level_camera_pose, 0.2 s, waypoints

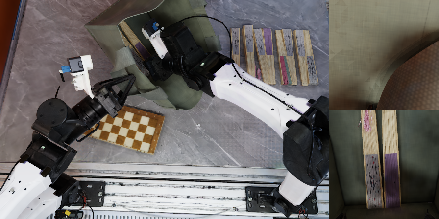R -32 678 382, -51 68 53, 74 4 67, 72. L -88 566 259, 73 3 69, 45 -77 -45, 18. Camera 817, -1 95 31, 100 1 0
R492670346449568553574504567072 L478641315573503569545423455018

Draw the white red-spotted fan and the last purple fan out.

R486673351446563555574504567072 L478641315573503569545423456000
